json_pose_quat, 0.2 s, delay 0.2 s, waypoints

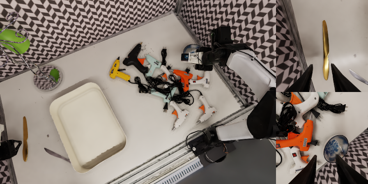R 353 -417 95, 41 -1 -91, 81 -45 37, 46. L 376 501 56, 33 -7 -94, -23 -97 0, 44. Camera 146 5 750, 28 -14 -95, -45 -90 0
{"right": {"position": [0.353, -0.417, 0.095], "rotation": [0.115, 0.834, 0.510, 0.176], "gripper": 0.046}, "left": {"position": [0.376, 0.501, 0.056], "rotation": [0.018, 0.979, -0.113, 0.170], "gripper": 0.044}}

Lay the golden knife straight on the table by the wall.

{"right": {"position": [0.346, -0.431, 0.084], "rotation": [0.120, 0.815, 0.557, 0.102]}, "left": {"position": [0.374, 0.500, 0.054], "rotation": [0.023, 0.980, -0.112, 0.161]}}
